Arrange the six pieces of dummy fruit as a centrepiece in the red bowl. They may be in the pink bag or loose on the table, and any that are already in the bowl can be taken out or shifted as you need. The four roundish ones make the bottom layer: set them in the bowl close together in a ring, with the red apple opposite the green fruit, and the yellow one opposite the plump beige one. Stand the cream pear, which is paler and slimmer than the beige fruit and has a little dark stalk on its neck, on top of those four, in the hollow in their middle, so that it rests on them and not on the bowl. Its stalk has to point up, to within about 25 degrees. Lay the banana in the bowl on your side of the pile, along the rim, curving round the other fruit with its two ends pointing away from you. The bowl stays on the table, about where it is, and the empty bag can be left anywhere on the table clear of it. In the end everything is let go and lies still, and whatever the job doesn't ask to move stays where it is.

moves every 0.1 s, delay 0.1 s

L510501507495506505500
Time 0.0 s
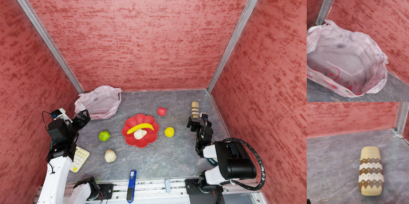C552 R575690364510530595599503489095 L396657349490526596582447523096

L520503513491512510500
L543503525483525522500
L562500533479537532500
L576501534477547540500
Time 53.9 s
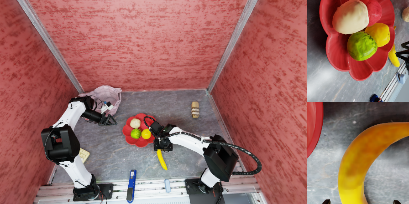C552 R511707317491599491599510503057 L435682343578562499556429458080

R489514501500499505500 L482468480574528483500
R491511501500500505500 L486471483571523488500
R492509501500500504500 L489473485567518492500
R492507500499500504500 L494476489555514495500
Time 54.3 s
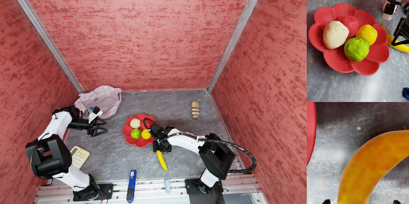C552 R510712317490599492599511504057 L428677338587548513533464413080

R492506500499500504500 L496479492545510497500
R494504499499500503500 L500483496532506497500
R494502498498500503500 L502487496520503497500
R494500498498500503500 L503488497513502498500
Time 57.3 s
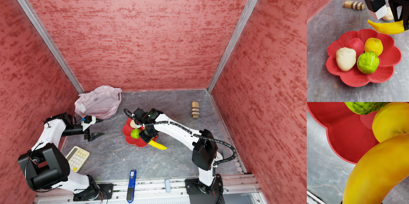C552 R488685325494600493564509577024 L427671338590537524523508403080

R483494507504433493490
R488498504503439493490
R495499500502452493490
R498499499501462494490
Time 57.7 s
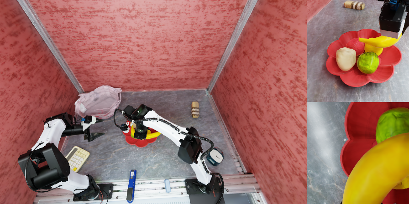C552 R479684329501600497507503600024 L427671338590537524523508403080

R503498498500475495490
R505498498500485496490
R507498498500492497490
R506498498500496497490
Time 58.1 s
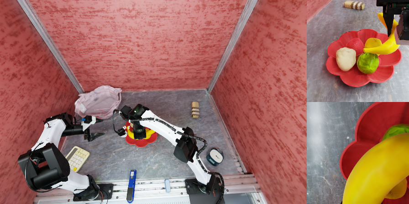C552 R478684329504600499482502598024 L427671338590537524523508403080

R505498498500498498490
R505498498
R504498499
R503498499
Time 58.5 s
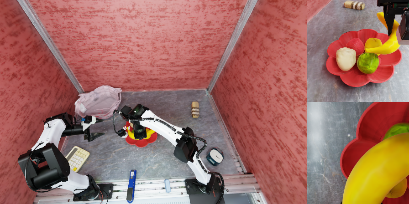C552 R478684329505600499480502598024 L427671338590537524523508403080

R502498499
R501498500
hold
hold
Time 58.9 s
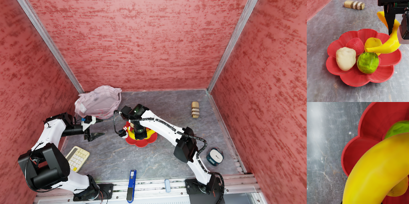C552 R479684328506600499480503598024 L427671337590537524523508403080

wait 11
R500510500498502498490
R499521500497503495490
R499536501496503495490
R499552501496503495490
R499557501497503496490
R496551503498502498490
R492537506
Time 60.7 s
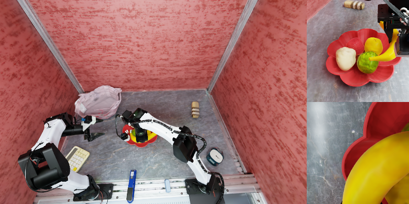C552 R481694327511599495482507598024 L427671337590537524523508403080

R491530506
R493525504
R496521502
R497518501
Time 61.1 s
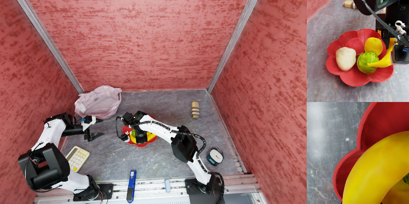C552 R480699328509600497482505598024 L427671337590537524523508403080

R498517500498501498490
R499517499498501497525
R499517499498501497525
R500515499498501498522
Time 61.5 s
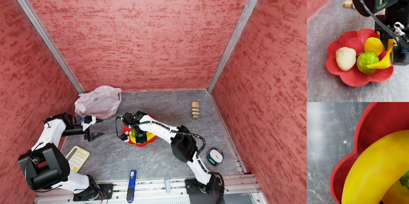C552 R479700329509600497482505598037 L427671337590537524523508403080

R500509499
R499503499
hold
hold
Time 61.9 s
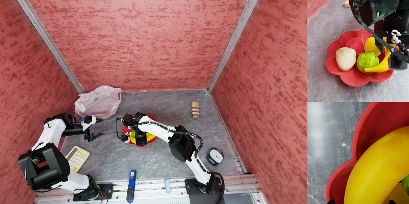C552 R479703329511599495483506598048 L427671337590537524523508403080

hold
hold
hold
hold
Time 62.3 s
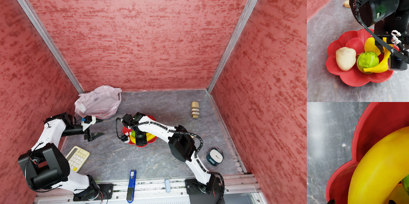C552 R479704329511599495483506598048 L427671337590537524523508403080

hold
R499487501
R498475502
R502449504501503502500
R510431504501506503500
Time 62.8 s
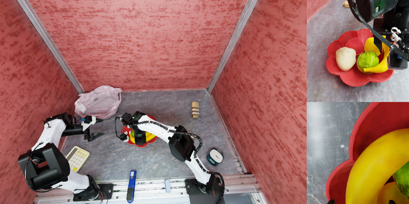C552 R477699330509600497483505598048 L427671337590537524523508403080

R539439510496527502500
R566454517491548501500
R588471519485564499500
R590477518485572500500
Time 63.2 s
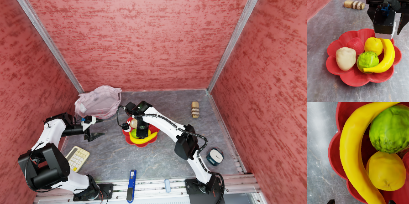C552 R486685336504600493509507599048 L427671337590537524523508403080

R581483509485573501509
R573486503485572501509
R568489501484572502512
R566491501484572502508
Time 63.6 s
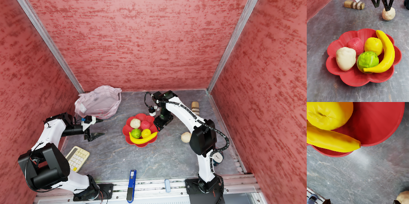C552 R515683343495597477574519564058 L427671337590537524523508403080

R567493500483573502512
R565494498483573501508
R562494495482572502512
R560494494482572502508
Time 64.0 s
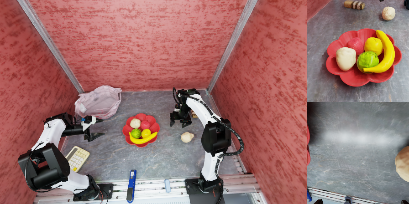C552 R539684345476592469597523491073 L427671337590537524523508403080

R559495491481571503510
R558495489481570504506
R549495488482563505500
R542494488484556505500
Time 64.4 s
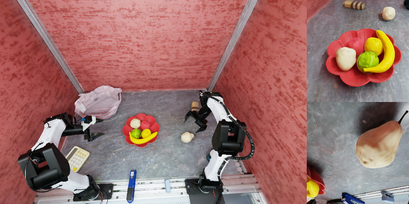C552 R560686343454585476564513424085 L427671337590537524523508403080

R530493489488544504500
R522493490490536504500
R511491493495523502500
R504491495498513501500
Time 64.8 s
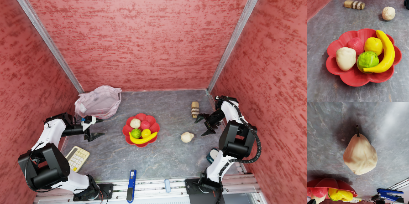C552 R571687340443581487523501403085 L427671337590537524523508403080

R500491496500506500500
R499491495501503500500
R500492495
R500492495
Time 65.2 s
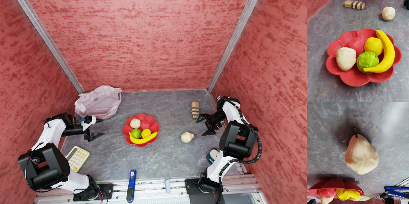C552 R572687340441580490517499401085 L427671337590537524523508403080

R500493496
R500495496
R500499497
R500500497
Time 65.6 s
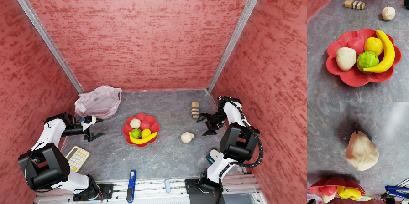C552 R572685340442581492516502401085 L427671337590537524523508403080

R500500498
hold
hold
hold
hold
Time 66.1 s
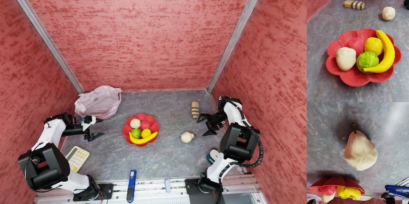C552 R572685339441581492515501401085 L427671337590537524523508403080

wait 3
R495510502500496500500
R490520503500492500500
R479540502500491500500
R470557503501490500500
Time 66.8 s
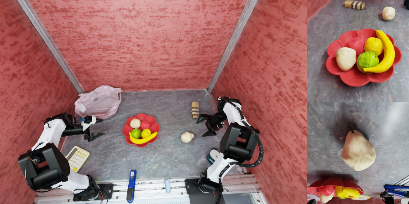C552 R570686338441580489517500401085 L427671337590537524523508403080

R470561504502493499500
R475555509504496499500
R482543512506500498500
R486535512506501499500
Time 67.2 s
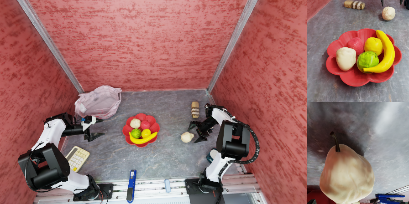C552 R561702335442579482526497403085 L427671337590537524523508403080

R489527511505501499500
R491521510504501499500
R493516508
R495512506
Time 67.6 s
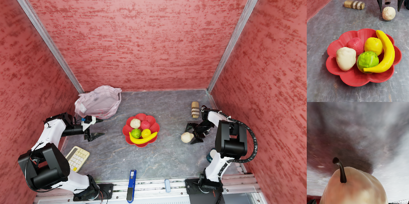C552 R558709336442580485525500403085 L427671337590537524523508403080

R497509505
R497508504
R497507503
R497506502
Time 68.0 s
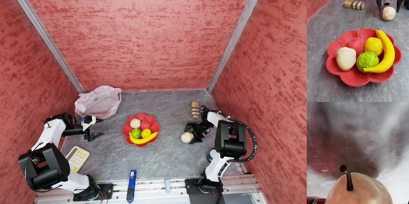C552 R557710336443581486525501403085 L427671337590537524523508403080

R498504501
R500502501500500500460
R500501500500500500460
R500500500500500500460
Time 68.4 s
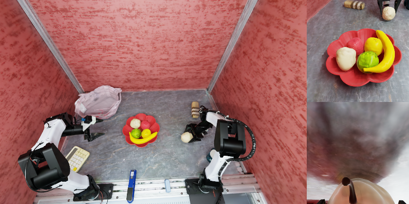C552 R557711337443581486525501403062 L427671337590537524523508403080

R500500500500500500460
R500500500500500500460
R500500500500500500460
hold
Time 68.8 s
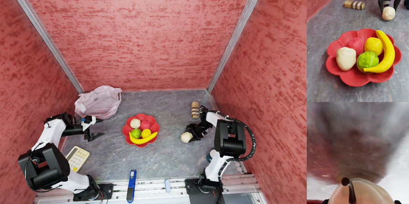C552 R556711337442581486525501403058 L427671337590537524523508403080

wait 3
R499489501501498499490
R498479502502496498490
R486464509512483492490
R475452515522471486490
R462449521533459481490
R457454523539454478490
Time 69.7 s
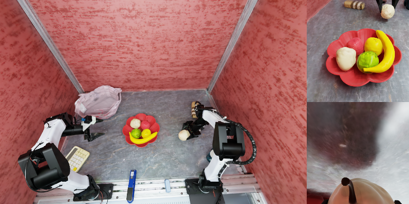C552 R549704339450585486542510410058 L427671337590537524523508403080

R454462526543454478490
R451466532547454478490
R445464539553456481490
R438461543557457484490
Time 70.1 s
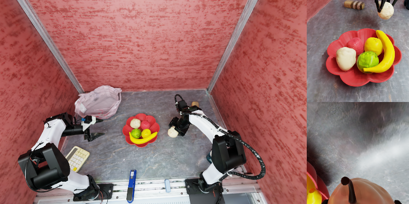C552 R529694342468595499582527450058 L427671337590537524523508403080

R433460543559459487490
R429459542560462490490
R425458537562466492490
R421453533563468495490
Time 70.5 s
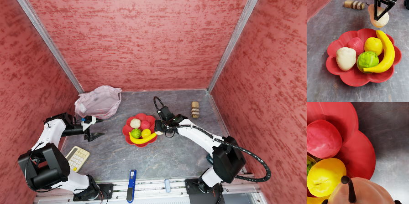C552 R506690345470591529595529508058 L427671337590537524523508403080

R428455529558475499490
R436457528553482502490
R456470529540491504490
R471480528529497504490
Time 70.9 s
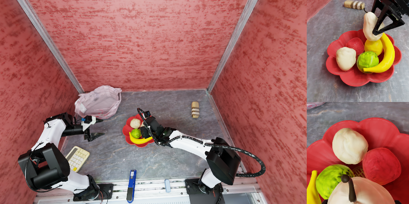C552 R484687346458573554586514548058 L427671337590537524523508403080

R484477525521500505490
R491473521516502506490
R495473516513502505490
R497476514511503505490
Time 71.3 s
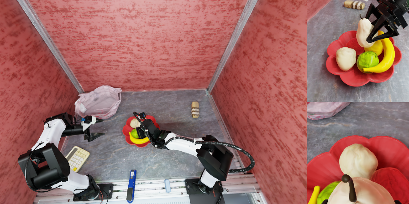C552 R479688349455565561584509553058 L427671337590537524523508403080

R499479512509503504490
R499480512509503504490
R499482510507502503490
R499486507505502503490
